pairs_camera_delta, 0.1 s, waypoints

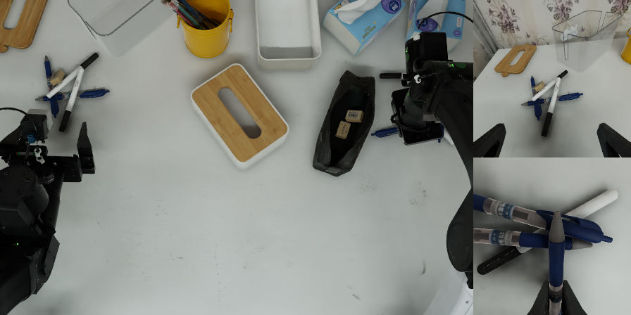R 337 -59 897, 18 22 96, 17 95 -25, 10. L -314 -50 787, -6 -82 57, 99 3 15, 89. Camera 868, 2 -23 -97

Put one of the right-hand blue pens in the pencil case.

R: position x=-9 y=-16 z=-48 rotation rx=+0.8 ry=+0.0 rz=+0.4 grip=-6 | L: position x=+0 y=+0 z=+0
